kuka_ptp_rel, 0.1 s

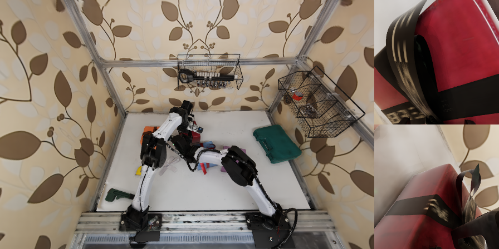R joints 53 135 95 5 41 -36, 450 103 84, 90 10 -43, 42 -46 78, 0. L joints -24 138 130 -60 0 90, 510 76 92, 33 -15 -93, -85 39 -36, 43. Camera -109 63 885, 64 1 -77, -1 -100 -2

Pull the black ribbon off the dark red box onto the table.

L: GRIP(32.9)
